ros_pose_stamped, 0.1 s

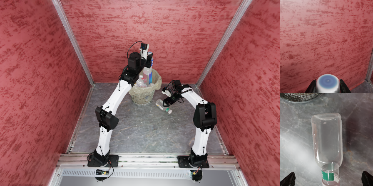R 425 -175 101, 16 31 -94, 65 -75 -14, 89. L 539 5 492, 87 -49 7, -49 -87 0, 29. Camera -126 68 903, 63 -1 -77, 1 -100 1
right_pose: {position: {x: 0.4252, y: -0.1755, z: 0.1007}, orientation: {x: -0.926, y: -0.333, z: -0.128, w: 0.123}}
right_gripper: {position: 0.0886}
left_pose: {position: {x: 0.5394, y: 0.0053, z: 0.4916}, orientation: {x: 0.662, y: -0.172, z: 0.706, w: 0.183}}
left_gripper: {position: 0.0286}

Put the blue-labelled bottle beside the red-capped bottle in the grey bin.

right_pose: {position: {x: 0.4249, y: -0.1755, z: 0.1008}, orientation: {x: -0.926, y: -0.333, z: -0.128, w: 0.124}}
right_gripper: {position: 0.0894}
left_pose: {position: {x: 0.5375, y: 0.0071, z: 0.4966}, orientation: {x: 0.659, y: -0.172, z: 0.709, w: 0.185}}
left_gripper: {position: 0.0000}
